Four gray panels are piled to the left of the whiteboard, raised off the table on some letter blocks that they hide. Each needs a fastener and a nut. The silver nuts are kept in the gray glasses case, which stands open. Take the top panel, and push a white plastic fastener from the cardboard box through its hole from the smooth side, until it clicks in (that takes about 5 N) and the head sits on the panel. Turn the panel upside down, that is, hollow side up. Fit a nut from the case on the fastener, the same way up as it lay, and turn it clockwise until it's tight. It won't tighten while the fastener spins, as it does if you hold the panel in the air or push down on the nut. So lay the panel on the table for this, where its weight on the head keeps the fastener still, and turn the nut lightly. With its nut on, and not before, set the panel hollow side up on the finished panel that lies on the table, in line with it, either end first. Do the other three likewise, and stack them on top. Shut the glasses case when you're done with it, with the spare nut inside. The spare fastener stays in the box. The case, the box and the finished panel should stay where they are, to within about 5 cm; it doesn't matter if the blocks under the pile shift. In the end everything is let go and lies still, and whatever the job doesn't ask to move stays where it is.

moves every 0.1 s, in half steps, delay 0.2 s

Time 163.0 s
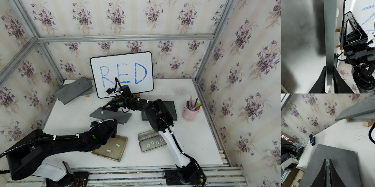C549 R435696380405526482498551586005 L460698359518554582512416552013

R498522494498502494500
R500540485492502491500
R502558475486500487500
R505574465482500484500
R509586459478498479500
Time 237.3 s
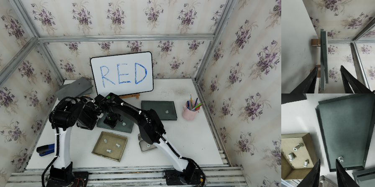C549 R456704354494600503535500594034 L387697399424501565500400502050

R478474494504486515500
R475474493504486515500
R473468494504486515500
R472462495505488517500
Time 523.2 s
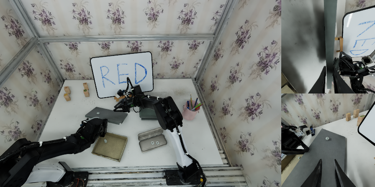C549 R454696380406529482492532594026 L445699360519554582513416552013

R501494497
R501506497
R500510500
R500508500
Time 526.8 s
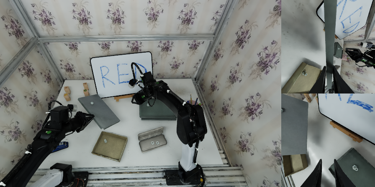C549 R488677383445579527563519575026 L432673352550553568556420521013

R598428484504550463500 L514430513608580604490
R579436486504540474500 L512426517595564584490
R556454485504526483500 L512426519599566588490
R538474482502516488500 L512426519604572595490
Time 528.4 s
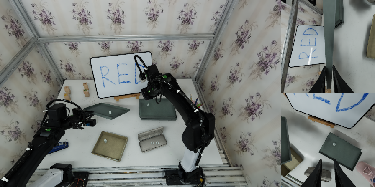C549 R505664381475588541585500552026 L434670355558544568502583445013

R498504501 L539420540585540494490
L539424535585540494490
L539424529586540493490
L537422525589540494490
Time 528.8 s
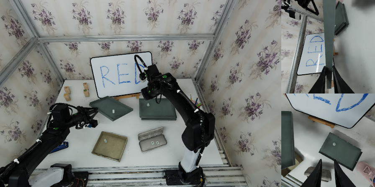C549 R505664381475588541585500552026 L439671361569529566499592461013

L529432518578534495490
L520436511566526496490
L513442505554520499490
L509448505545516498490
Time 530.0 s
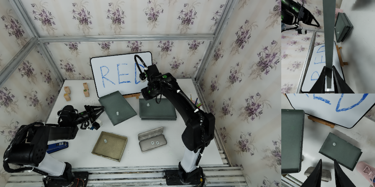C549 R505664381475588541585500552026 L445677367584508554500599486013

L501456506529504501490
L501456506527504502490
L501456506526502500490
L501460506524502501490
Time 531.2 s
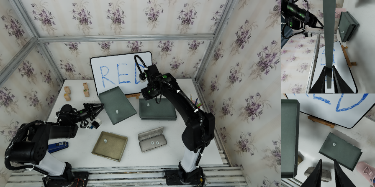C549 R505664381475588541585499552026 L445671368585501552500600499013

L500504500
L500504500
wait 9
R471492497497500497500
R442486492492500492500
R433482492492502492500
R434474489496504495500
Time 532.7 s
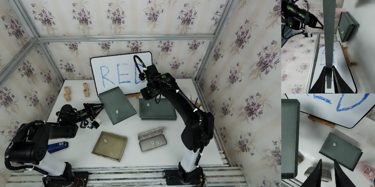C549 R503665382476588540585499553026 L445672368585501552500600498013

R445474489496508495500
R454474494498510496500
R453478496500508500500
R460486493501508502500
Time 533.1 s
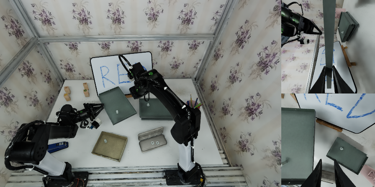C549 R489662382476589539583498555026 L445672368585501552500600498013

R464484498503508503500
R470484500503506503500
R477484501503506503500
R487492499501506502500
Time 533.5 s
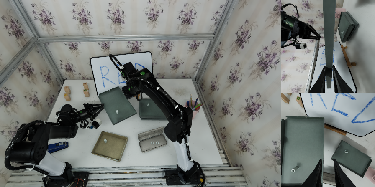C549 R480661381475588540584498555026 L445672368585501552500600498013

R492500497
R494502496
R494506496
R492508497501502502500
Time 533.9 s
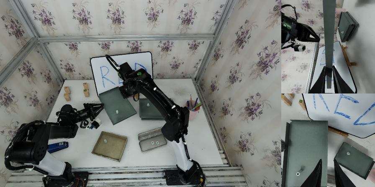C549 R477661381475588541584499554026 L445672368585501552500600498013

R490512498
R491504499
R494490501504504505500
R496486502504504505500
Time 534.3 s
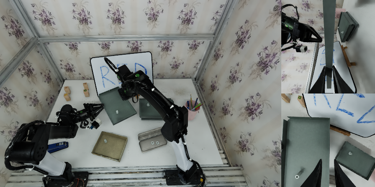C549 R475664380476589540584499554026 L445672368585501552500600498013

R501488502
R503486501
R503486501
R503486501
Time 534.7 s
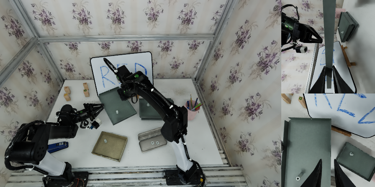C549 R475664380475588540584499554026 L445672368585501552500600498013

R502486499
R502488499
R502488499
R502488499
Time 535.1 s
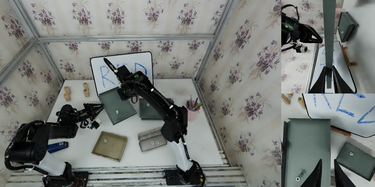C549 R475664381475588540585499553026 L445672368585501552500600498013

R501488497
R501488497
R502490499
R500494500
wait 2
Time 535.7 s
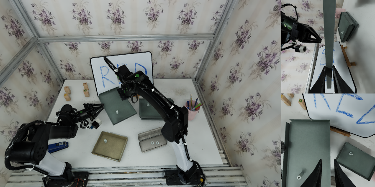C549 R475663381475588541585500553026 L445672368585501552500600498013

hold
R497514512500498504500
R492524521501498508500
R492526521499498509500
R496528517499498507500
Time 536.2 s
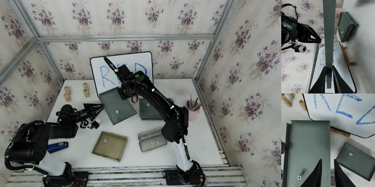C549 R474663381474587542585500553026 L445672368585501552500600498013

R500524515
R502526510
R502522506498498501500
R503518501
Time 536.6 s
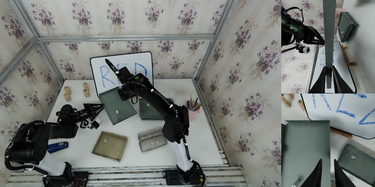C549 R474668383473587542585502552026 L445672368585501552500600498013

R504516500498498501500
R507522497
R506520498497498499500
R506514498
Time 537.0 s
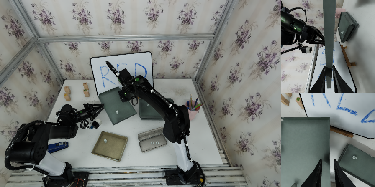C549 R474671383473587541585502552026 L445672368585501552500600498013

R504506500
R503504501
R504504500
R504506498
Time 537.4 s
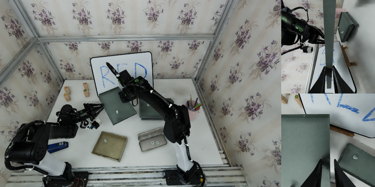C549 R475672382473587541585501552026 L445672368585501552500600498013

R504504500
R503504501
hold
R500502500497498499474
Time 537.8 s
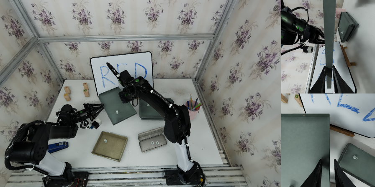C549 R475672382473587541585502553026 L445672368585501552500600498013

R499502498497498499474
R500502500497500499492
R497502497
R497502497
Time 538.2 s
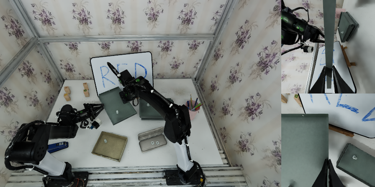C549 R475672383473587541585501553002 L446672368585501552500600497013

R497502497
R497502497
R497502497
R497502497
R497502497
R497504497
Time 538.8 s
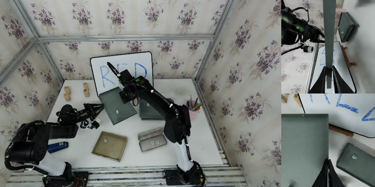C549 R476672383474588541585501553002 L446672368585501552500600497013

R497504497
R497502499
R497504497
R497504499
R497504499
R497502499
R497504499
R497502499
R497502499
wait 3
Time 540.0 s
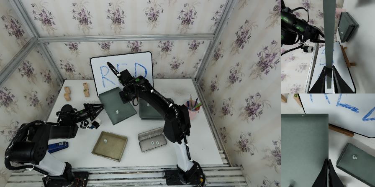C549 R475672383474588540585502553002 L446672368585501552500600497013

L500498500503500501522
L500498500503500501522
L500500500500500500517
R502492510506504499499
R502488514511504500499 L502504499493500499500
R502488514511504500499 L502504499493500499500
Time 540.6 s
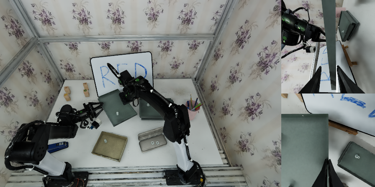C549 R475674381473589535584504555002 L445671368585501552499600501034

R502488514509504501499 L481506486493500499500
R501488513509504501499 L463506475493500499500
R502490510507504501499 L444508465493498499500
R502492506 L441512460491498499500
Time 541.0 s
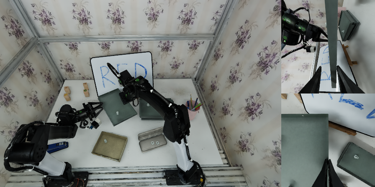C549 R475674382473589537584503554002 L443671368585500553499600501034

R483510507499486503499 L442514466486492502500
R463528509495468504499 L442518472483486505500
R447546514494454502499 L437520481479476507500
R438560518494444501499 L434530489473468509500
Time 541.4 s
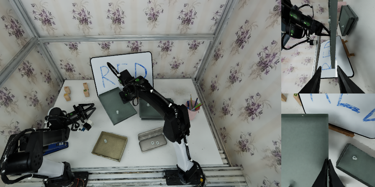C549 R475673383473588539583501555002 L432668365580501560498600501034

R439566515495440498499 L431540497468462507500
R441562510496438500499 L427544503466458508500
R442560503496438502499 L423542507466456508500
R445560498494436502499 L419536509469454509500
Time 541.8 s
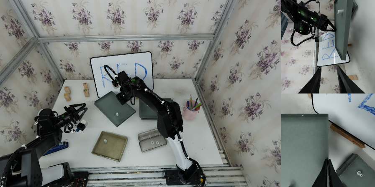C549 R467683386466589530568501573002 L421667363569507572493600496034

R450564495495436504499 L417526509472454510500
R456570495493436503499 L417524509472454512500
R471574493494440502499 L442524507477466508500
R479570496497446503499 L467524503485480504500
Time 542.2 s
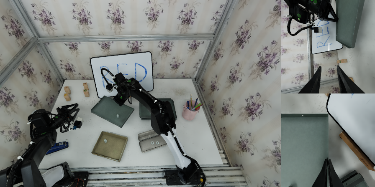C549 R460690389460589523548499587002 L410668364552517584491598485034

R488562492495452504499 L487524499487492501500
R490552491495464504499 L493516499491496499500
R493544488493474505499 L496510500
R497538482491482504499 L498506501
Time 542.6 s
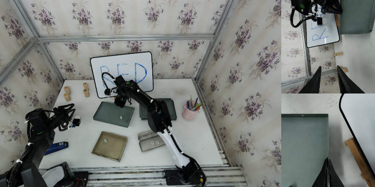C549 R457701391456589513524497597002 L403670365539526588490597476034

R497538477488486503499
R502540475485490500499
R504540474485492500499
R504546474484492498499
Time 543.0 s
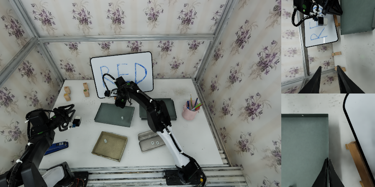C549 R456704392455588513518495598002 L403672365538528588491596474034

R508550473484492498499
R507540475484492498499
R507536475484494498499
R505528476485494500499
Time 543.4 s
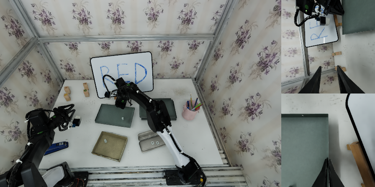C549 R456706392455589512516494599002 L403671365538527588491596474034

R505528476485494500499
R505528476485494500499
R505528476483496501499
R505528476484496498499
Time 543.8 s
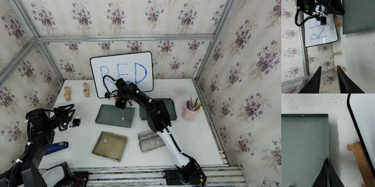C549 R456707392455588512515494599002 L403672365538528588491596474034

R506524478486498497499
R506518482490498498499
R503506488495498498499
R500498496
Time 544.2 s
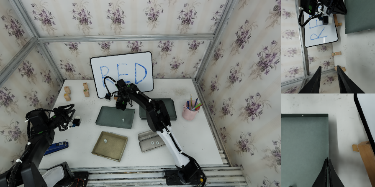C549 R457710390455589507514500599002 L403672365538528588491596474034

R499494498
R498494501
R497494503
R497492503
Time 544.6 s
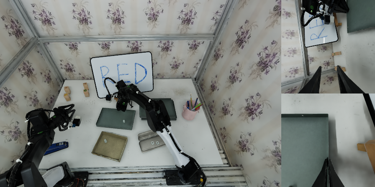C549 R458711388456589504513502599002 L403672365538528588491596474034

R497492503
R497492503
R497492503
R497494503
R499496503
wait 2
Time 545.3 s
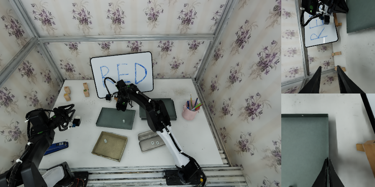C549 R457711389455589505513502599002 L403672365538528588491596474034

R501506502
R501514502
R501514502
R501520502
R502526499
R502530499
R502530499
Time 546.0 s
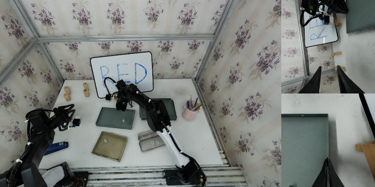C549 R457711389455589505513501599002 L403672365538528588491596474034

R503530501
R502534499
R502530499
R502524499
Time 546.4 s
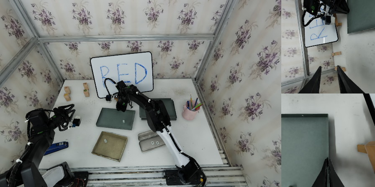C549 R457713389455589505513501599002 L403672365538528588491596474034

R502520499
R502522499
R504522498
R504522498
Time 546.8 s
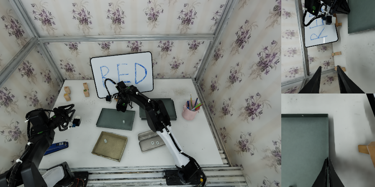C549 R457714389454589506513500599002 L403672365538528588491596474034

R503520497
R504516498
R502508499
R502508499
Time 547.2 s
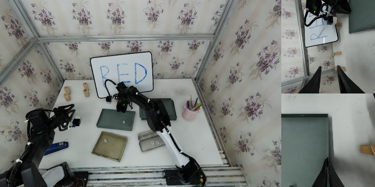C549 R457715389455589505513501599002 L403672365538528588491596474034

R503508497
R504508498
R504506498
R504506500
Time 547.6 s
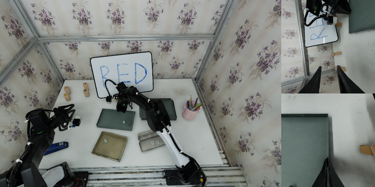C549 R457715389454589505513501599002 L403671365538528588491596474034

R504506498
R504506500
R504506500
R504506500
R504506498
R504504500
R504504500
R504504500
R504506498
R504504500
R504504500
R502500499499502498527
R497496499499502498527
R501484491495500498518
R504470485492498497500
